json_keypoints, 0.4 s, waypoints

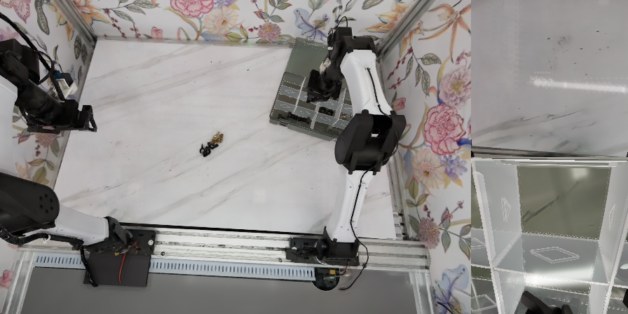R 485 -271 76, 5 16 -99, -27 -95 -16, 17. L 280 403 198, -1 0 -100, 10 -100 0, 95. Camera 30 -35 792, 31 1 -95, 5 -100 0
{"right": {"points": [479.1, -290.1, 194.5, 489.6, -254.0, 79.0, 479.8, -288.9, 73.1]}, "left": {"points": [281.5, 402.9, 317.9, 285.7, 345.6, 198.0, 274.5, 459.6, 197.8]}}

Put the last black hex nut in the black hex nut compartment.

{"right": {"points": [480.4, -280.3, 155.5, 488.3, -252.4, 38.6, 482.8, -271.3, 35.4]}, "left": {"points": [281.9, 402.9, 317.7, 286.0, 345.4, 197.8, 274.8, 459.5, 197.6]}}
